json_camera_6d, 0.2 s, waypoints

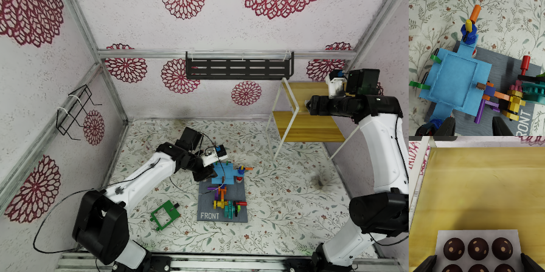R 429 -114 708, 1 -18 98, 100 1 -1, 78. L 31 136 738, 63 38 68, 26 72 -64, 33. Camera 833, -1 -65 -76
{"right": {"position": [0.429, -0.114, 0.708], "rotation": [0.006, -0.984, -0.177, 1.000, 0.008, -0.007], "gripper": 0.078}, "left": {"position": [0.031, 0.136, 0.738], "rotation": [0.734, -0.581, -0.351, 0.263, 0.720, -0.642], "gripper": 0.033}}

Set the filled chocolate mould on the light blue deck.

{"right": {"position": [0.431, -0.099, 0.693], "rotation": [0.004, -0.982, -0.190, 1.000, 0.003, 0.007], "gripper": 0.037}, "left": {"position": [-0.037, 0.149, 0.708], "rotation": [0.692, -0.697, -0.188, 0.495, 0.647, -0.579], "gripper": 0.032}}
